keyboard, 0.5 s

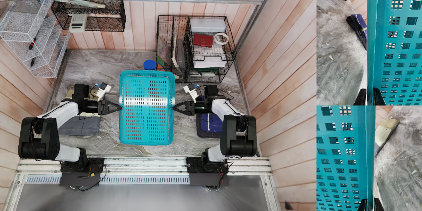R 95 788 407, -99 15 5, 16 84 53, 8. L -175 791 406, 99 16 3, 15 -83 -53, 8. Camera 950, 2 88 47, 100 -2 0

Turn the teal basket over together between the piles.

R> f46 w11 k21 e2 l1 x5 L> f46 w10 k21 q2 j1 x4
